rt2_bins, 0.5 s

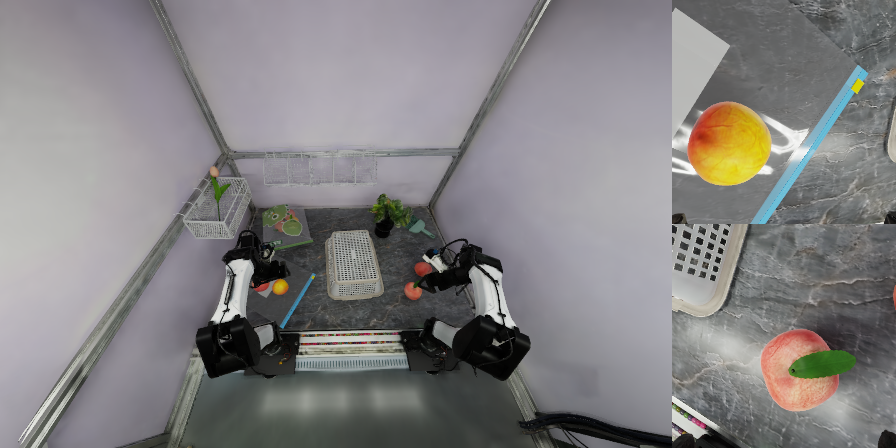R 183 -316 149, 21 40 -89, 38 -87 -30, 90. L 219 297 146, 18 -29 -94, 12 -94 31, 90. Camera -115 66 884, 64 -2 -77, -2 -100 0

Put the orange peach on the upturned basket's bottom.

0 128 128 128 128 128 128 1 118 138 128 140 124 138 1
